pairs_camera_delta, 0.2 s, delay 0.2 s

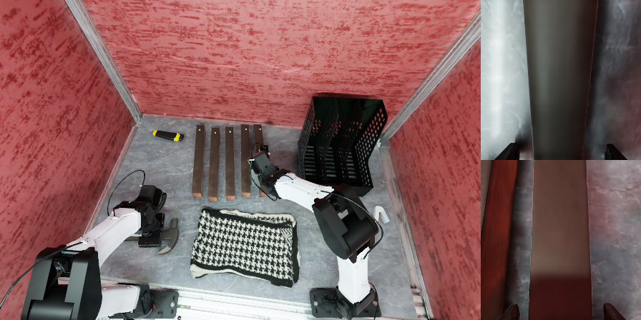R 88 53 925, -2 -9 100, 100 -6 1, 56. L -296 266 821, -9 52 85, -5 -85 52, 61. Camera 853, -1 -52 -85

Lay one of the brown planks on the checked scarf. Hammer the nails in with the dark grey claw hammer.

R: position x=+0 y=+1 z=+1 grip=-1 | L: position x=+0 y=+3 z=+1 rotation rx=-0.2 ry=+0.3 rz=+0.5 grip=-1
